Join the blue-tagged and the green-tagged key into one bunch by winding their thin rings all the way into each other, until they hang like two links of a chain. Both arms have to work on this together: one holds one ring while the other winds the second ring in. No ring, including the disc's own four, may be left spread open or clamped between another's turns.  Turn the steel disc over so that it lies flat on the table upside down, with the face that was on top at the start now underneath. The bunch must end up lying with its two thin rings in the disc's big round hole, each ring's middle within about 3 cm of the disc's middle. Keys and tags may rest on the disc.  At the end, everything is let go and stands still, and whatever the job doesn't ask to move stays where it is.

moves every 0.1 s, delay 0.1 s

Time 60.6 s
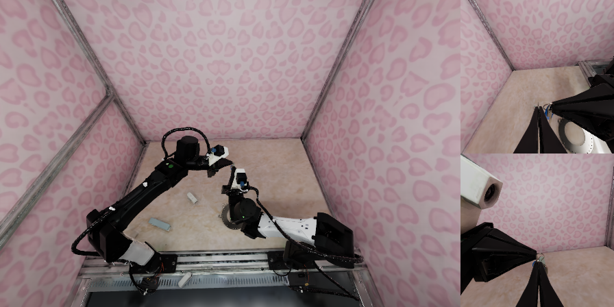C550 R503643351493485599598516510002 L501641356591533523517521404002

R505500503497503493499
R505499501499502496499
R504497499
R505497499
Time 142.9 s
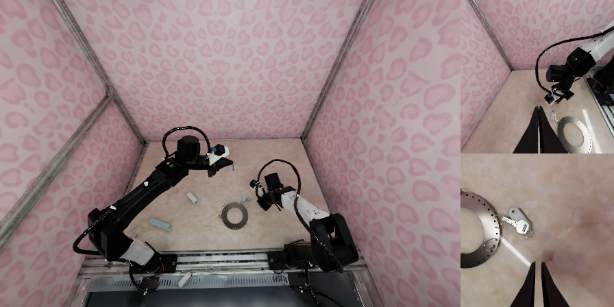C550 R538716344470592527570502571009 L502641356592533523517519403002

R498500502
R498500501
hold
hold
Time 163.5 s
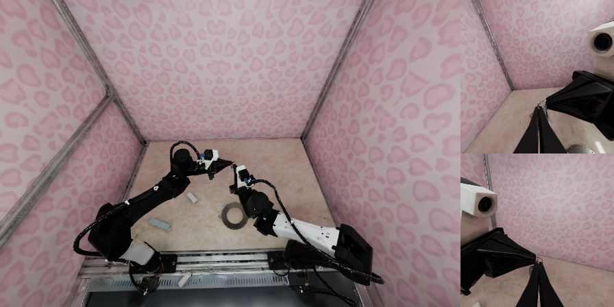C550 R504641352467482593594496533002 L501641356598499517517519403002

R503500501
R503500501
R503500501
R502500500
R502500500
R502500500
R502500500
R502500500
R503500501
R503500501
R504500501
R504500502
hold
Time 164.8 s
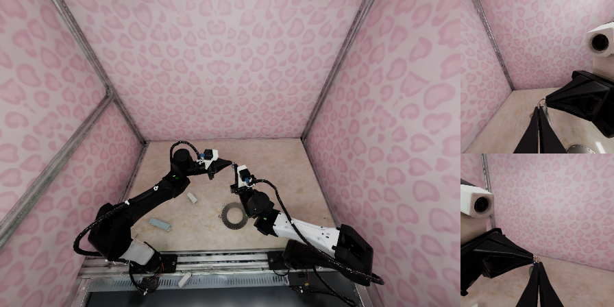C550 R505641352468481593595497532002 L501641356598499518518519403002

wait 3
R501501500498500507499
R502503500495499515499 L501500499500501499499
R502504500495499521499
R502505500495500524499
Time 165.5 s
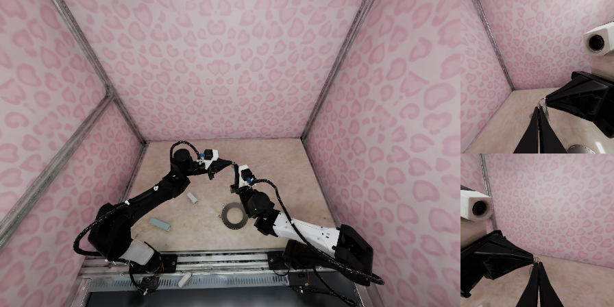C550 R505641352468480593594507534002 L501640356598499517517519403002

R502507500495501525499 L500501500500501498499
R501508500494501526499
R501509500493501526499 L500501500500500497499
R500508500493500526499
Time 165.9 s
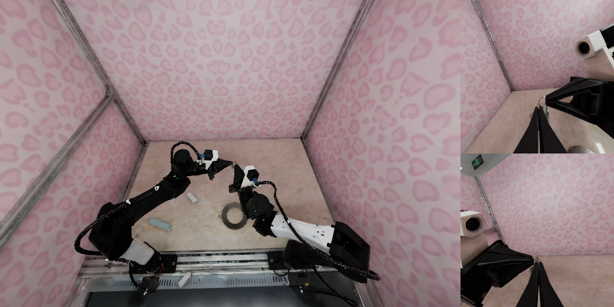C550 R505641352473477593589532534002 L501641356599497517517518403002

R500507500493500526499
R500508501493500525499 L500500501500500498499
R499508501493500525499
R499508501493500525499 L500500501500500498499
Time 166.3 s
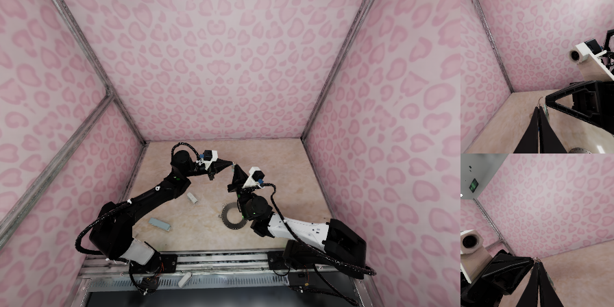C550 R505642352478476594577555532002 L501641355599496516517518403002

R498507501493499525499
R498507501493499525499 L499498501501500497499
R497506501492499524499 L499498501501500497499
R496506501491499524499 L499498502502500496499
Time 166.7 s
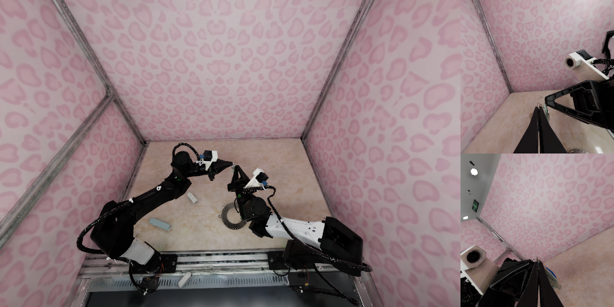C550 R506642352482476595560575530002 L502642355599494515516517403002

R496505501491499523499 L499496501502499496499
R495506502491499522499 L498497502502499496499
R495508502490498521499 L498499502501499496499
R494508502490498521499 L499499503501499496499
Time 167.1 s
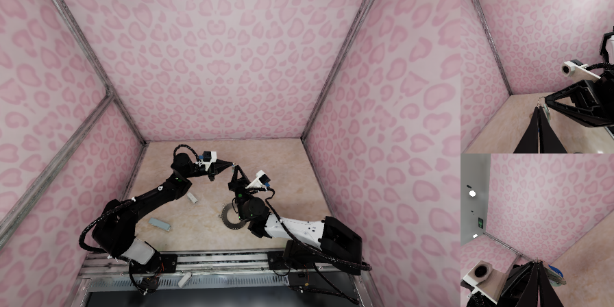C550 R506642352485479597538589525002 L502641355599491515516517403002

R494507502492499514499 L499498503501499497499
R494505501494499508499 L498496502
R494504500496499502499 L498496501
R493504500497499499499 L498496501
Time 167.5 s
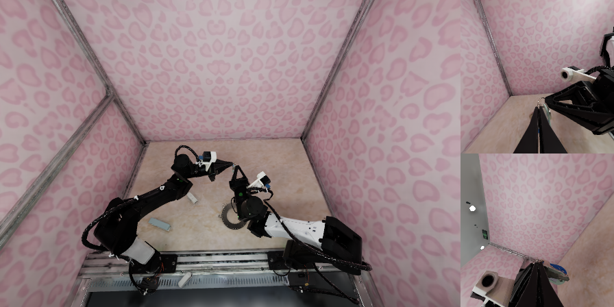C550 R506642352487481597525595521002 L502642355598489515516517403002

R493504500497500497499 L499496501
R493504500497500497499 L499496501
R494505500497500496499 L499497501
R494506500498499496499 L499498501
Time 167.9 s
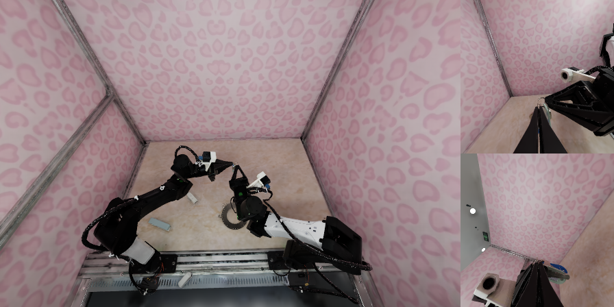C550 R506642352489482598523595520002 L502641355598488515517518403002

R494507500498498496499
R495506500498498496499
R495506500499498496499
R495506500499498496499
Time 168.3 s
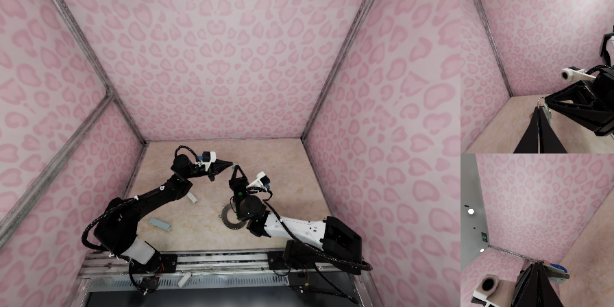C550 R506642352489483598524595519002 L501641355598489515517517403002

R495506500499498496499
R495505500499498497499 L500498500
R496505500499498497499
R496505500499498497499 L500498500
R496504500500498497499 L500498500
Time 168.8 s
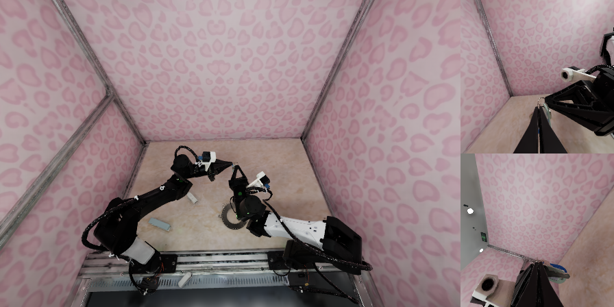C550 R506642352489484598524595519002 L501642356598489515517517403002

R496504500 L500497500
R496503499 L500498500
R496504499 L500498500
R497504500 L500498500
R497504500 L500498500
R497504500 L500498500
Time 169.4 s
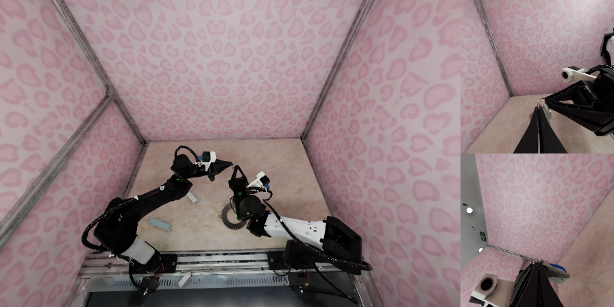C550 R506642352489484598525595519002 L501642356598489515517517403002

R498503500 L500498500
L500498501
L500498500
L500498501
L500498501
R499501500499499507499 L500498500501500498499
R499502500498497514499 L500498501
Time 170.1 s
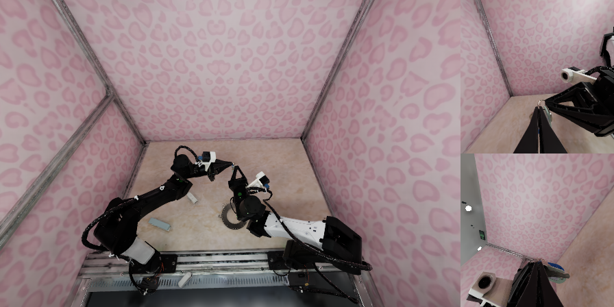C550 R505643352488484598526595519002 L501642356598489515517517403002

R498502500498496521499 L500498501501500496499
R499503500497496524499 L500499500501501495499
R500503500497496526499 L500502501500501495499
R500504500496496527499 L499501501500501496499
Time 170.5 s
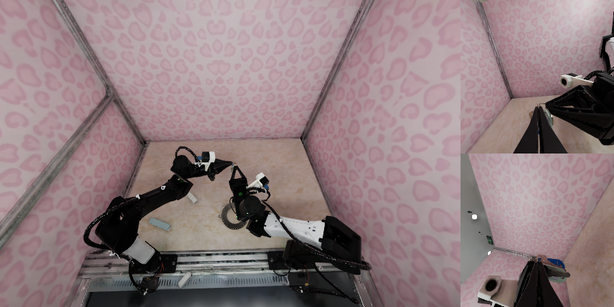C550 R504643352487484598507598517002 L501641356598485514517518403002

R500503500496496527499 L499501500500500496499
R499503500496496528499 L499500500500500496499
R499503500496496527499 L499501501500500495499
R499504500497496527499 L500501501500501495499
